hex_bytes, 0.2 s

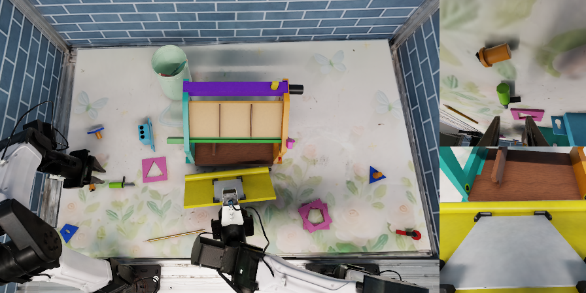R 11 777 46, -7 65 76, 100 -1 10, 14. L -368 805 127, 39 92 -9, 1 9 100, 28. Camera 868, -2 97 26, 100 2 0

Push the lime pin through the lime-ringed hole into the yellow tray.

8078128027F38087F9FFF7FA7F180A8088007F8B1D
